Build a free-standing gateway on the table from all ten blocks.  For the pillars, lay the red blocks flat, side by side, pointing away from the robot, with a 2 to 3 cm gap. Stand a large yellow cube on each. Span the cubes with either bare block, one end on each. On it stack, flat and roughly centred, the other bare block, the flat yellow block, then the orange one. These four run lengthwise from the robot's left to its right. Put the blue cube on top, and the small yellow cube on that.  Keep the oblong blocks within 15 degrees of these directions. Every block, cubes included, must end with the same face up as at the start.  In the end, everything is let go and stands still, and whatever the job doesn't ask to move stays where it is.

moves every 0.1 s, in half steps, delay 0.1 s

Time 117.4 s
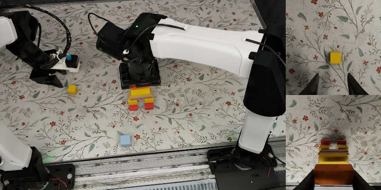C562 R498648335499599516599499512058 L432661347533594497492499400049

R500524500
R500524502
R500522502
R500522502
R500520500
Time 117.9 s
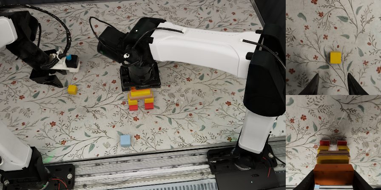C562 R498650335499599516599499512058 L432661347533594497492499400049

R502518500
R502516500
R502514500
R502514500
R504514500
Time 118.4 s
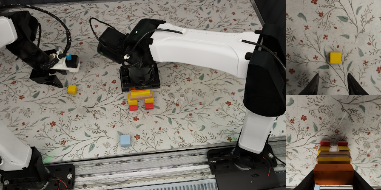C562 R498651335499599516599500512058 L432661347533594497492499400049

R502510500
R500506500
hold
hold
hold
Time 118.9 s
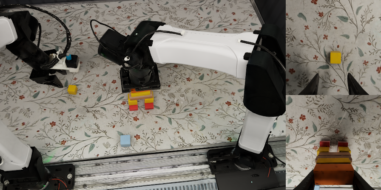C562 R498652335499599516599500512058 L432661347533594497492499400049

hold
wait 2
R502500500500498500526
R502498500500498500526
R500488500500498500516
R500476500
